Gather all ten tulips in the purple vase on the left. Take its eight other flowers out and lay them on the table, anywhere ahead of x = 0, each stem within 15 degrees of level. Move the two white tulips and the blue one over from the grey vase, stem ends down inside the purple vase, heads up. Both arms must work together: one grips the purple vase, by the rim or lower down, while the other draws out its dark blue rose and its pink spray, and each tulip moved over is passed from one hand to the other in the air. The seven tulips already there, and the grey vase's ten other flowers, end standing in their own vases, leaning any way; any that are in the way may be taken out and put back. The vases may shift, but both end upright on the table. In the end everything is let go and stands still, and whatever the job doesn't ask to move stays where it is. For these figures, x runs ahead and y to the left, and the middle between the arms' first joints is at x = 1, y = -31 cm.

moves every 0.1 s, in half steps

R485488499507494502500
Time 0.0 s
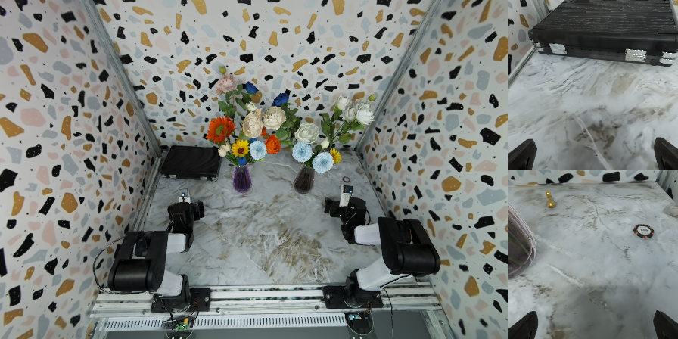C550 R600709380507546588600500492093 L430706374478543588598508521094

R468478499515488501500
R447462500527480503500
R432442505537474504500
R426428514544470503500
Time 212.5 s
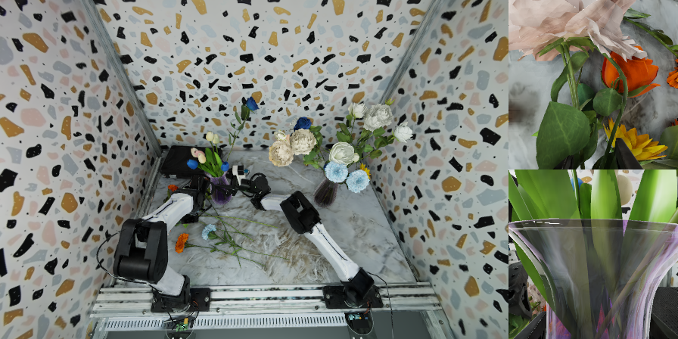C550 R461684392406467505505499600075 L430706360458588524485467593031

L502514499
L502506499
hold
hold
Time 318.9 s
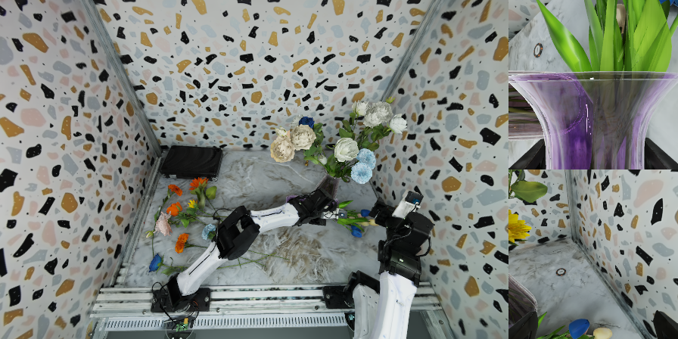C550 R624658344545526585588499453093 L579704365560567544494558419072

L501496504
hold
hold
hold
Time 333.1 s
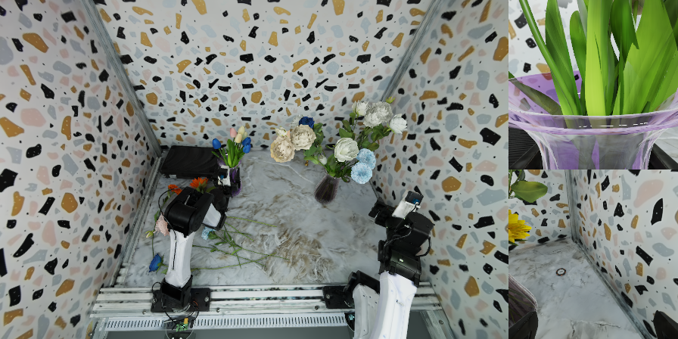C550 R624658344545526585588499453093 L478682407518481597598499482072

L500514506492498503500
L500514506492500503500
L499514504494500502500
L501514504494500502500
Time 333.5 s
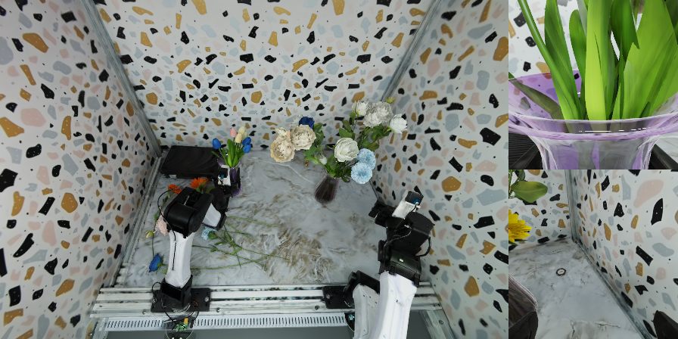C550 R624658344545526585588499453093 L478682407518482597598499482072

L499514504
L501512504
L501508502496500501521
L499504498496500501521
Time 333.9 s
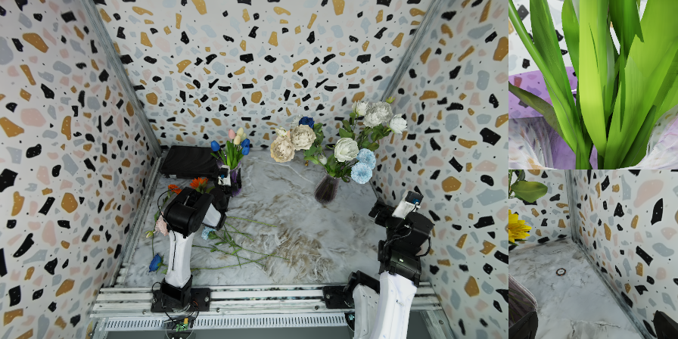C550 R624658344545526585588499453093 L478684407518484597598500482086

L499498498500500500513
L499494496
L499494496
L499494496
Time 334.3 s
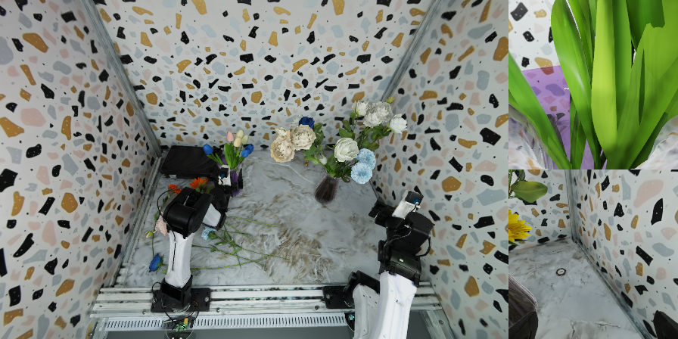C550 R624658344545526585588499453093 L478684407518485597598500482093

L499494496
L499494496
L499494496
L499494496
L499494496
L499494496
L499492498
L499490498
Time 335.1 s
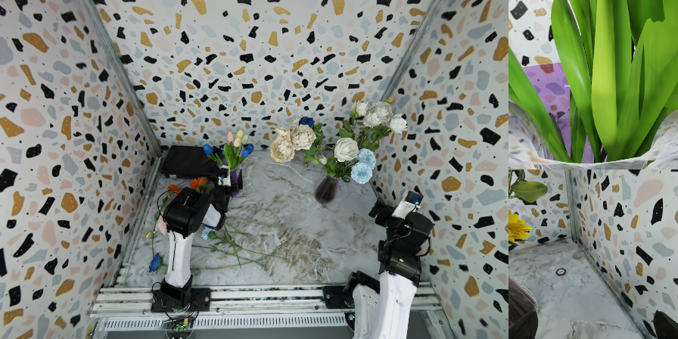C550 R624658344545526585588499453093 L478684407518485597598500482093

L499490498
R492514518504498499500 L497488480
R483530536506494498500 L493486464502500499500
R475546554508492499500 L490482444498500501500
R479550559510496499500 L488476436496500501500
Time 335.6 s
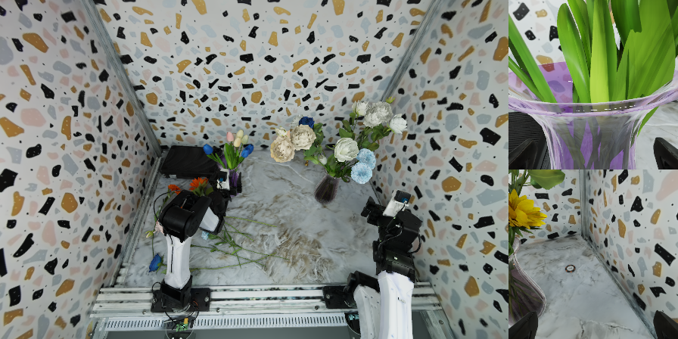C550 R619665350539527588592498460093 L477683400519487597598500481093

R489528546514502497500 L489480451
R487516541518504498500 L487486447494500502500
R484508538524504496500 L487500439488502502500
R482508534522502496500 L487506439484502504500
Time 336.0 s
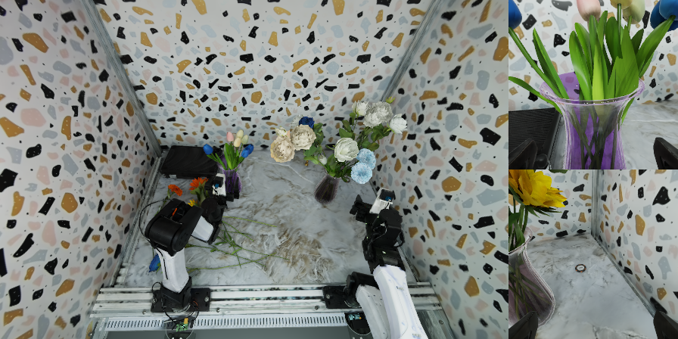C550 R614672357535524590593498464093 L475678389520487597598500480093

R477516530520502497500 L492496437486504503500
R472510527523502498500 L497500433484504502500
R474504522521502499500 L499514443482504502500
R479500518519504500500 L531516468486510497500
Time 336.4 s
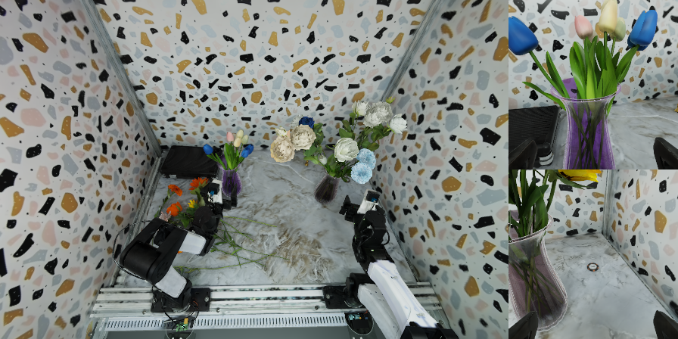C550 R608679362532521592595498468093 L474673378523488597597498476093

R481494518521506499500 L558522490487516494500
R476496517519504500500 L575526496488520491500
R478498516519504500500 L583514506493522488500
R480494516519504500500 L586504516496522484500
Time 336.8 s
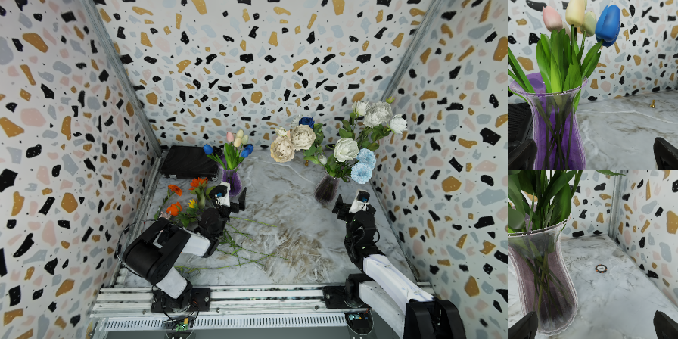C550 R602682365531517594595497469093 L486675375533491594594493466093

R478492516519502500500 L589496517500522481500
R477488519519502500500 L591490516503524480500
R475486520521502499500 L594486513505526479500
R473486520519500500500 L594486513505526479500
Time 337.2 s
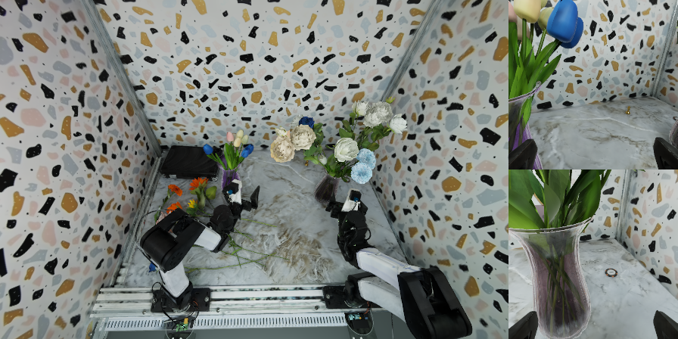C550 R597684369528513595596498472093 L500673377543486589588485455093

R471486521520500497500 L595486515505526479500
R470482522520500497500 L595486517505528479500
R468482522520500497500 L595488517505528479500
R470474523521500499500 L595490517506528481500
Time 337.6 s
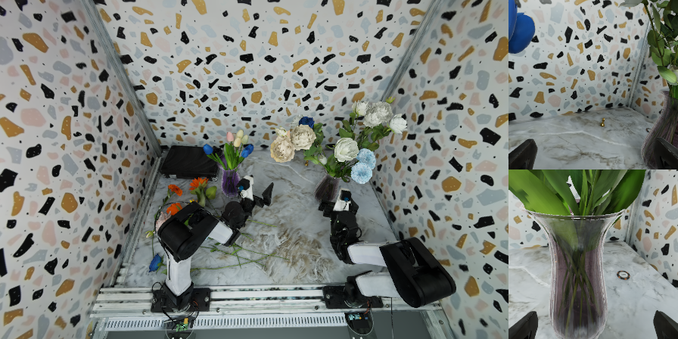C550 R590687372525510596597496475093 L514670380552478583580478444093

R473468525523500498500 L597490516504530482500
R473466527521500499500 L596492519505530483500
R483470519517500500500 L593488517505530485500
R493472511515502501500 L595486515508532487500
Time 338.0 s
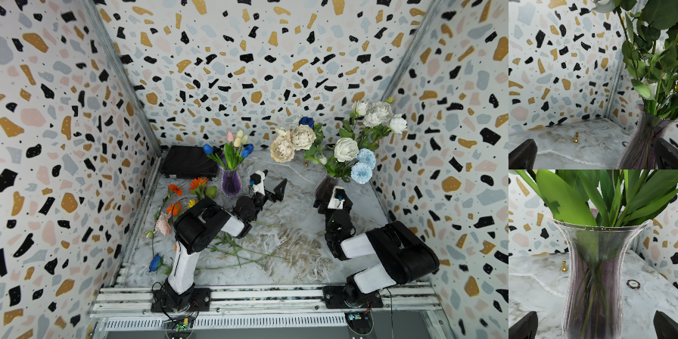C550 R586685376523504597597497477093 L528665382560469574569473433093

R501476504511504502500 L593486511509532488500
R501484504507504502500 L582478504510530492500
R501488502 L568476499510526499500
R501490504 L554478497509522501500
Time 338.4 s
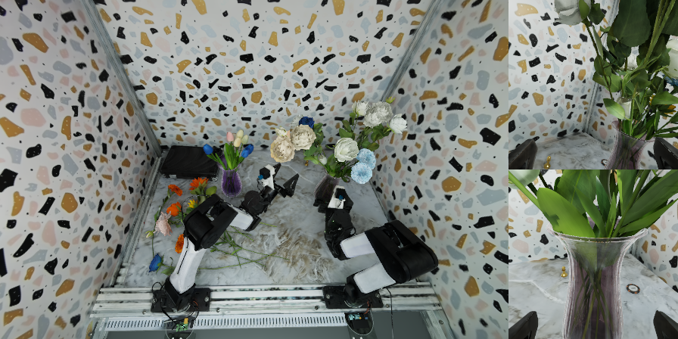C550 R586684376524501597597498476093 L539657383566459563558475423093

R501492502 L549488501508518504500
R501496502 L546502503505516507500
L538520505499512509500
L534528507497510510500
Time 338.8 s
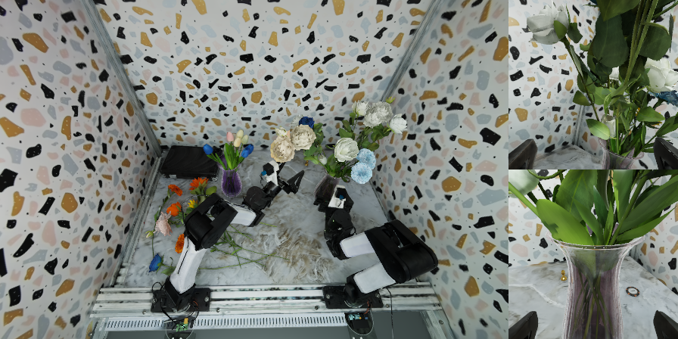C550 R586683376525500597597499475093 L543651382569454556553478418093

L531528508497510510500
L531522510499510509500
L531520510499508509500
L531520510499508509500
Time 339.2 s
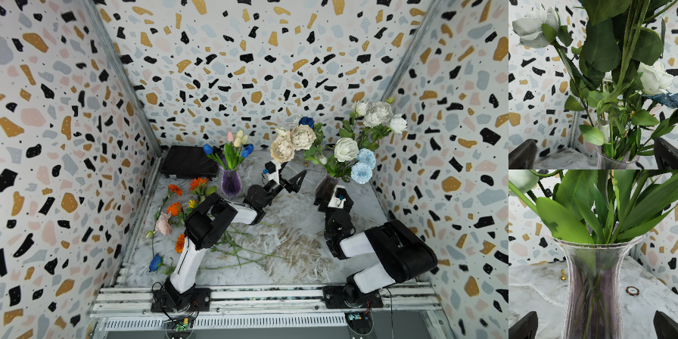C550 R586683376525500597597499475093 L545649381570453553550480416093

L529524511499508509500
L527528511497506510500
L525532510497504510500
L521536512494504508500
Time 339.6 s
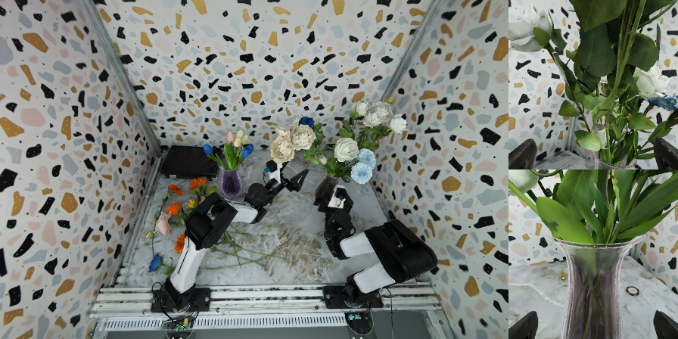C550 R586683376525500597597499475093 L546647381571452551549482415093

L519536512494504508500
L519536512494502508500
L519536512494502508500
L517532511496502508500
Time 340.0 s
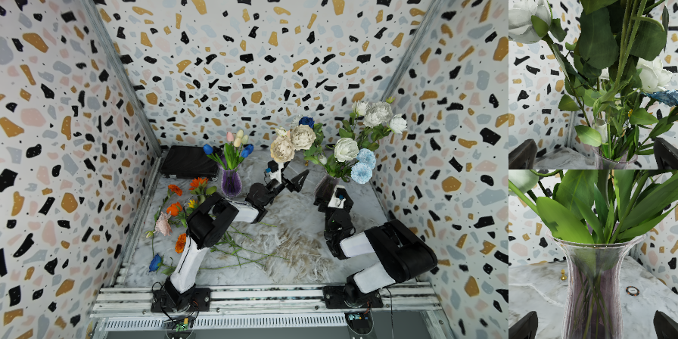C550 R586683376525500597597499475093 L547650382573454551548481414093

L511520507
L505506502
L500496500
L497494499
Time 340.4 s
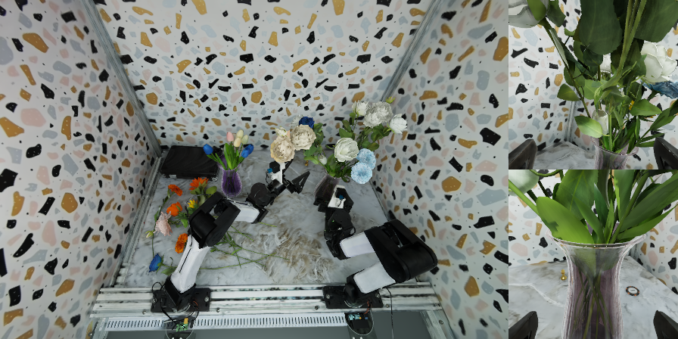C550 R586683376525500597597499475093 L549652383574456551548481414093

L497496499
L497496499
L497496499
L497496499
L497496499
L497496499
L497496499
L499496498
R504500522502504499500 L499496498499500498495
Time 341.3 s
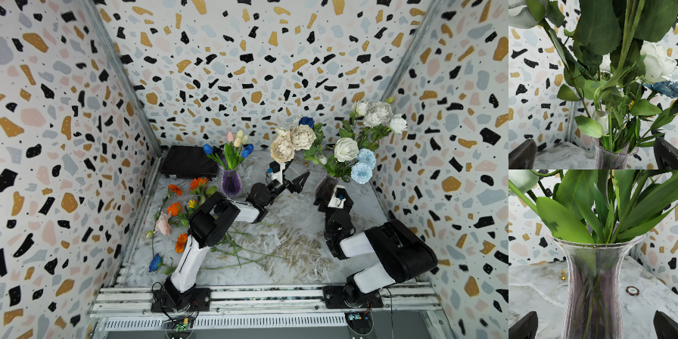C550 R586683377525500597597498475093 L549652383574456551548482414092

R505500545502508499500 L497496499499500498495
R512498562504510499500 L498496501499500498492
R519492559506510500500 L498498501499500498492
R524490538506508500500 L498498501500500500492
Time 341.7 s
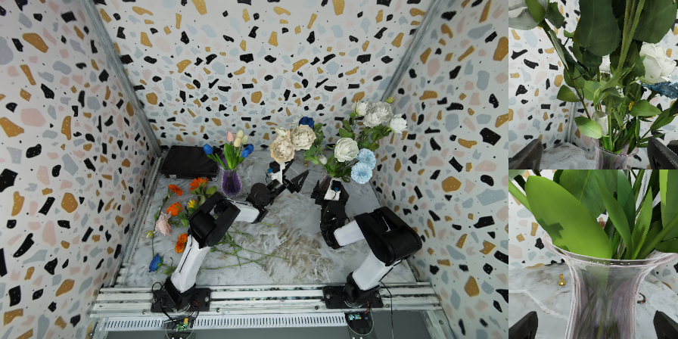C550 R586684386528500596596497472093 L549652383574456551548482414081

R521490529506504500500 L498498501500500500492
R518490526 L500498500500500500492
R515492529 L500500500500500500492
R511494524 L500498500500500500492
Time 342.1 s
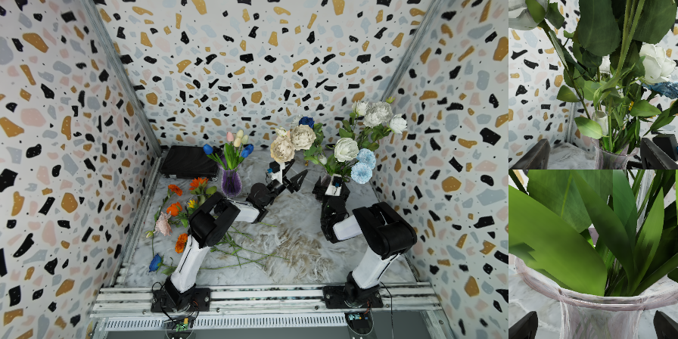C550 R589683391530498595595498470093 L549652383574456551548482414069

R509496518 L500498500500500500492
R510498516 L500498500500500500492
R511498517 L500500500500500500492
R511498519 L500500500500500500492
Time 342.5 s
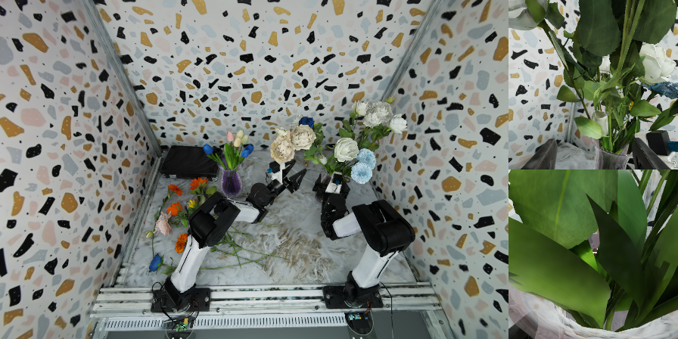C550 R589683394530497595595499470093 L549652383574456551548482414057

R511500517 L500500500500500500492
R509504514 L500500500500500500492
R507508508 L500500500500500500492
R506508504 L500498500500500500492
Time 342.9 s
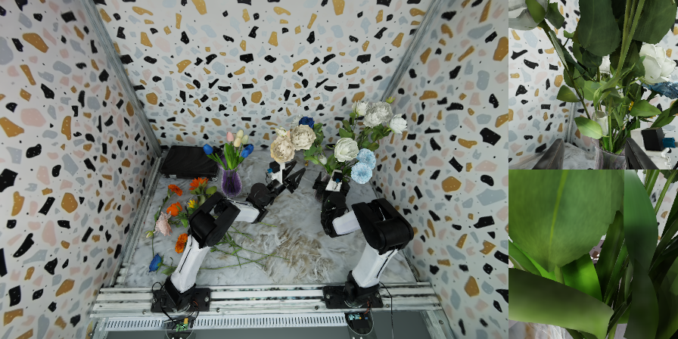C550 R590682395529497596596499471093 L549652383574456551548482414045

R507508502 L500500500500500500492
R507506502 L500498500500500500492
R507506502 L500498500500500500492
R506506500 L500500500500500500492
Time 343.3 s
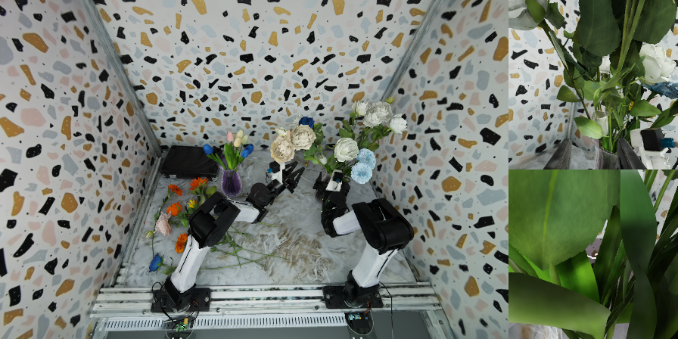C550 R590683396530497595596499470093 L549652383574456551548482414033

R503504501 L500500500500500500492
L500500500500500500492
L500500500500500500492
L500500500500500500492
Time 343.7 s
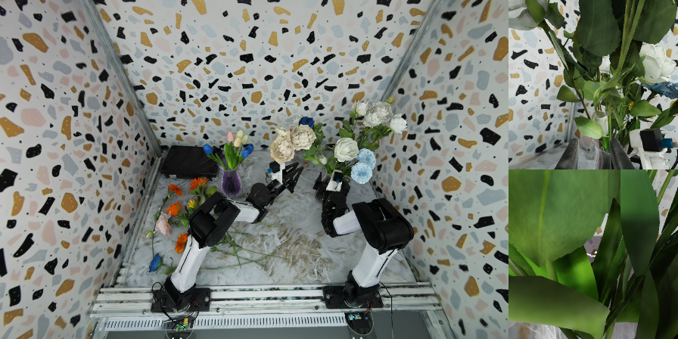C550 R590683396529498596596498471093 L549652383574456551548482414021

L500500500500500500492
L500500500500500500492
L500500500500500500493
L500500500500500500494
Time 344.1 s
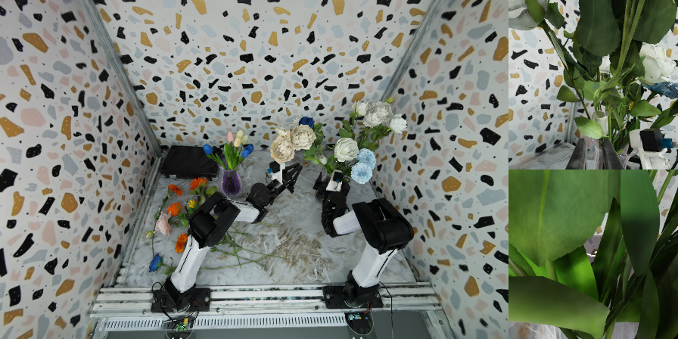C550 R590683396529498596596498471093 L549652383574456551548482414009

hold
hold
hold
hold
R502500499502500499495
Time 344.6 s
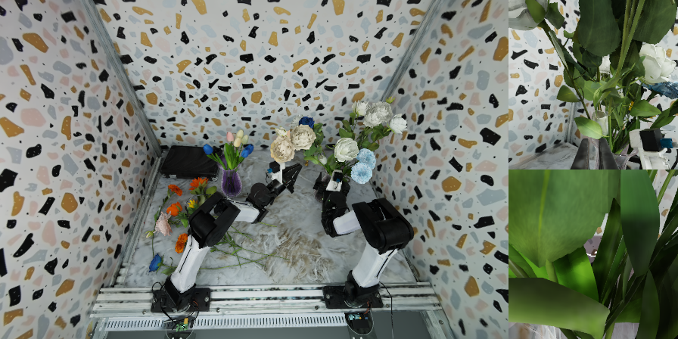C550 R590683396529498596596498471092 L549652383574456551548482414006

R502500499502500499495
R499498498502500499492
R497492499504500499492
R497492499504500501492
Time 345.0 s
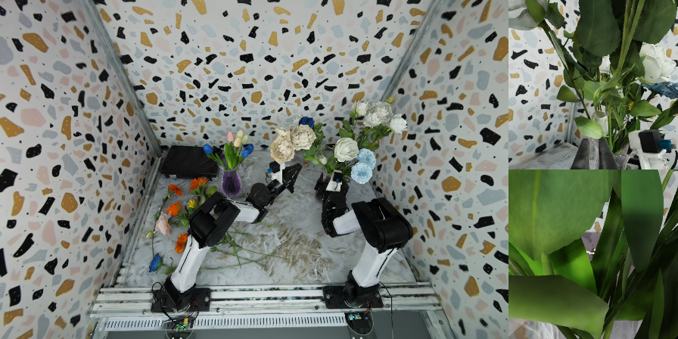C550 R591684396530498595595498470081 L549652383574456551548482414006

R499494498503500501492
R499496498503500501492
R499500498500500500492
R499500498500500500492
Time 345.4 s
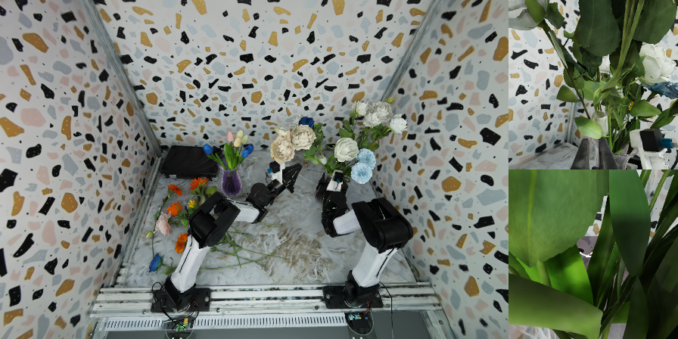C550 R591683396530497595595498470071 L549652383574456551548482414006

R499500498500500500492
R499500498500500500495
R499500498500500500495
R499500498500500500506
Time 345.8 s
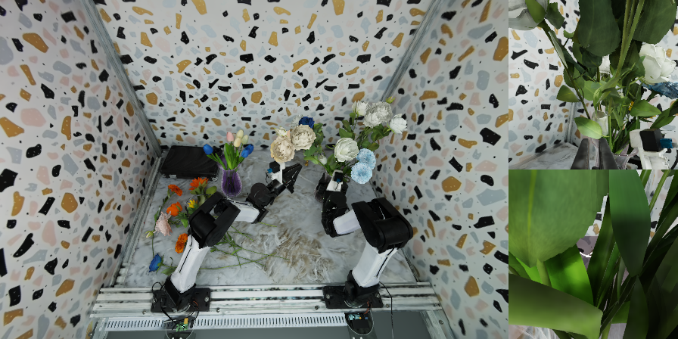C550 R591683396530497595595498470071 L549652383574456551548482414006

hold
hold
hold
L512490509
L524480519
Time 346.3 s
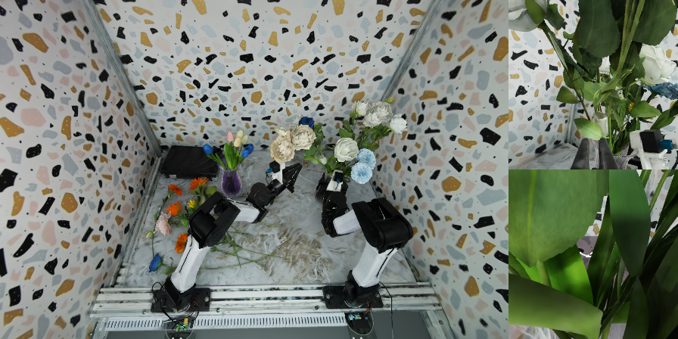C550 R591683396530497595595498470071 L549650383574455550548482414006

L539470531
L548478540
L553502542490500508500
L556524544487500511500
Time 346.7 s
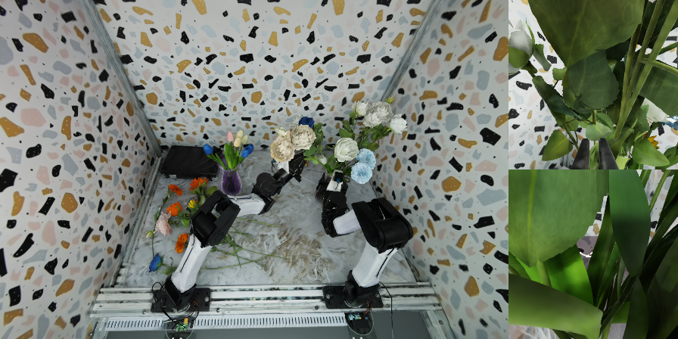C550 R591683396530497595595498470071 L554639387572449547546484413006

L551534541485498512500
L546534539487498511500
L535536526489498510500
L525536517491498510500
